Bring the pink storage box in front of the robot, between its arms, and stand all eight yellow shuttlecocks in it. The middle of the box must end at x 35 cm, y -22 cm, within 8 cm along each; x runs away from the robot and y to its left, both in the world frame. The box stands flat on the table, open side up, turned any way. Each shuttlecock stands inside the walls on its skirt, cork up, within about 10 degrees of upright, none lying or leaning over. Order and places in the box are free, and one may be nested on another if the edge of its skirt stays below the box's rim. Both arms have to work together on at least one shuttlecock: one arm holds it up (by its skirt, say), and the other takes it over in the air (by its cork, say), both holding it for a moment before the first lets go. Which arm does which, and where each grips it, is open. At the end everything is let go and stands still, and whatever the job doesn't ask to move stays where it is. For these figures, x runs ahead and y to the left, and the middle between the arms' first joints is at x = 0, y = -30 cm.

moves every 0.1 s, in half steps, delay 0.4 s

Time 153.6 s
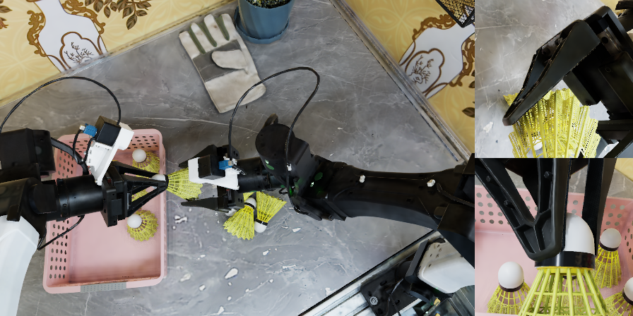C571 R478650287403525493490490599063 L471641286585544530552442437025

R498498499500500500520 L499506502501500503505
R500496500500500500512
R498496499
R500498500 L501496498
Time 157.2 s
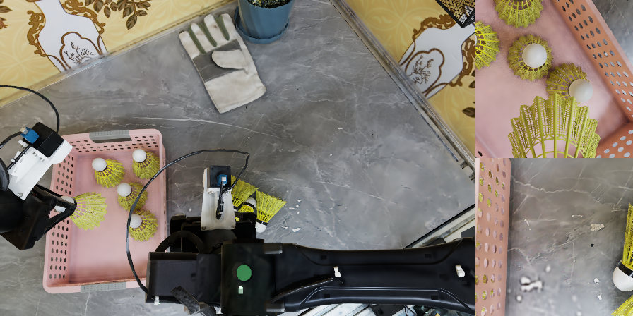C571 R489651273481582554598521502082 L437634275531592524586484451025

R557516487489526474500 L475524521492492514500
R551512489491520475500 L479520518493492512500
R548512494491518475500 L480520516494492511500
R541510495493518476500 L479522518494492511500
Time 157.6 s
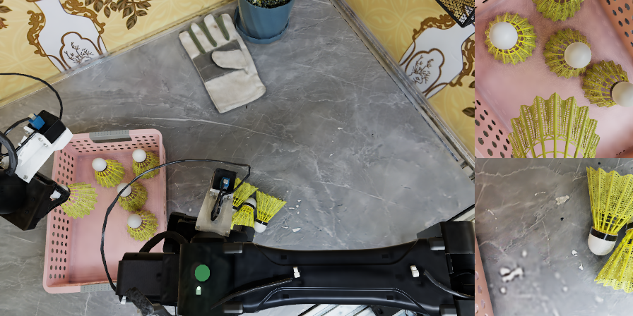C571 R491652270497588546597515479082 L432638281521595522588492453025

R543512496493518476500 L479524518493492510500
R543512496492518473500 L480524521493494510500
R543512496492518473500 L481524519493494510500
R541510499494514477500 L486522509492494507500
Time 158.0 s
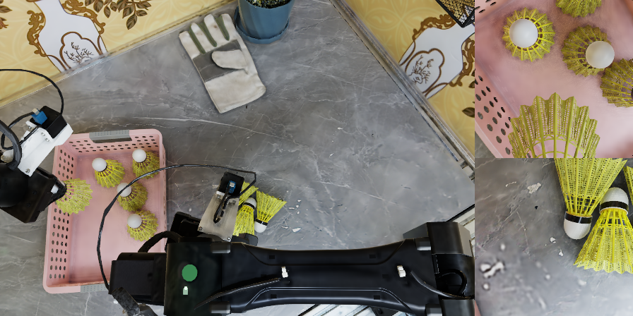C571 R493652268503591542595511470082 L430639282516596522589496454025

R543510500497508476500 L492518502491494504500
R542508502500504479500 L493516501492494502500
R539506503500502479500 L495514502492494502500
R537506504501502480500 L496518500493494501500
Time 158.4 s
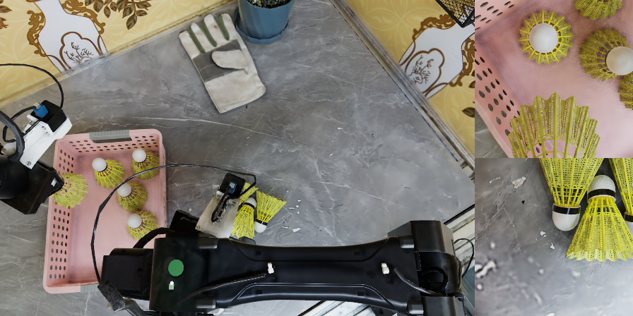C571 R493653267508592538593507463082 L428640285512597522589499455025

R534508505501502480500 L496518500493494501500
R526506503501500485500 L496516500495496502500
R519504503501500489500 L496512500
R510502503 L498506499
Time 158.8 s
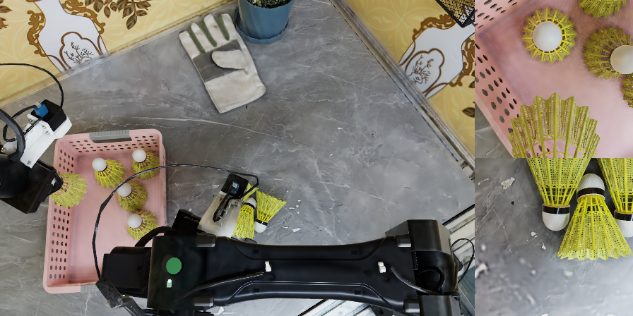C571 R494653267511593536592505461082 L428640285511597522589500455025

R505500503
hold
hold
hold
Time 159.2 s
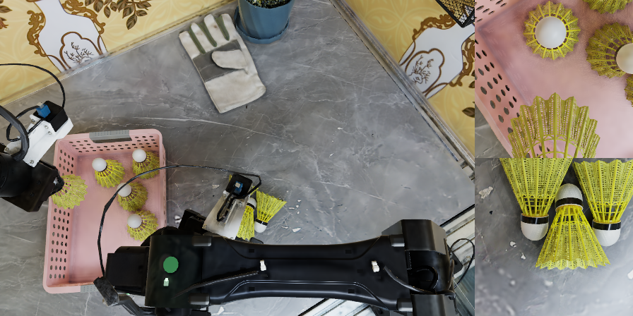C571 R498654267517592536592498460082 L427642285510598519590500457025

hold
R507526504502498501500 L499524502499500497500
R512552507502496501500 L497550505
R510568510501494503500 L496568507503500495500
R494558515501492514500 L496564512509500496500
R482548520502492522500 L497550519515500497500
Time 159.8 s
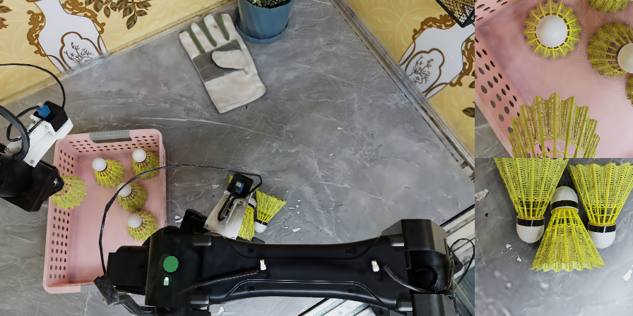C571 R499655267519591536592496460082 L427643285510598518590499457025

R480546525501492523500 L496534525521500500500
R473536524503494524500 L493518526522500501500
R472530523501496523500 L494512524521500502500
R469518520502496522500 L495502522520500501500
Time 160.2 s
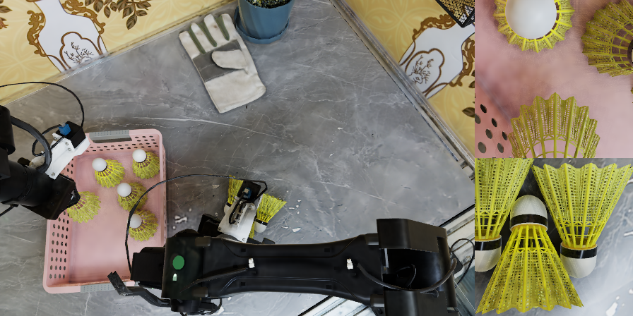C571 R506670268527589536591488461082 L428661283513599509590492457025

R471510516503496520500 L494494520518500501500
R473506513502496517500 L495498518515500501500
R476504510503496515500 L496502512512500499500
R477496508502496513500 L496502507509500500500
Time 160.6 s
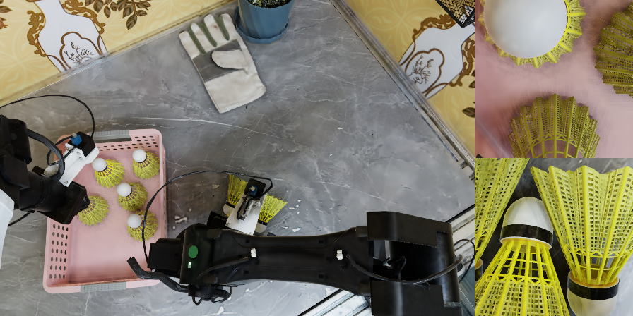C571 R507678272524590536592491462082 L428669283513598513590494457025

R480492507502496513500 L496500507505500498500
R481488506503496511495 L497500505505500498522
R482488504502496510495 L498500504504500497522
R482486504502498510490 L498500504504500497514
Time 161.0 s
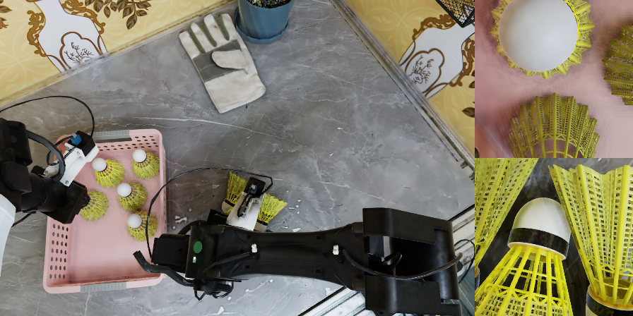C571 R506681273521591536592493462082 L428669285512598517590497457025

R482486504502498510490 L498498504
R485486503502498510490
R486486504502498508490
R490488502501498507490 L497496501
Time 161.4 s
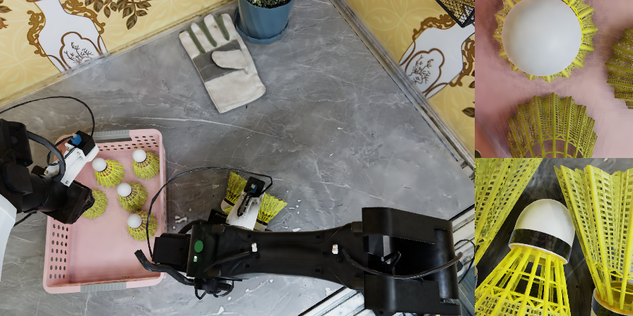C571 R506681273521591536593494463075 L427669285511598518590497457045

R495492502501500503490 L498496499
R497498501500500500490
R500500500500500500492
L500496500
